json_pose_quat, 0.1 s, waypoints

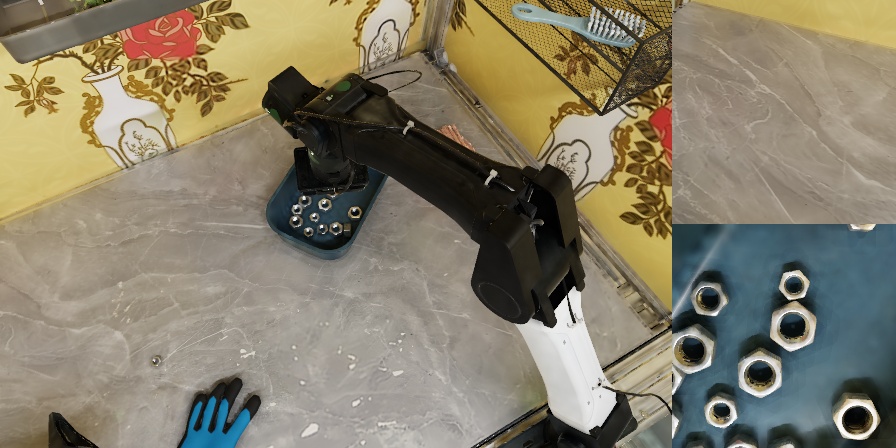R 482 -181 114, 24 -9 -97, -35 -94 -1, 38. L 319 331 118, 96 17 -20, 20 -97 14, 90. Camera 124 -14 744, 41 -20 -89, -47 -88 -2
{"right": {"position": [0.482, -0.181, 0.114], "rotation": [0.021, 0.976, -0.178, 0.126], "gripper": 0.038}, "left": {"position": [0.319, 0.331, 0.118], "rotation": [0.010, -0.767, -0.119, -0.630], "gripper": 0.090}}

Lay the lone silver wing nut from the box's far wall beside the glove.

{"right": {"position": [0.494, -0.207, 0.123], "rotation": [0.026, 0.965, -0.223, 0.135], "gripper": 0.039}}
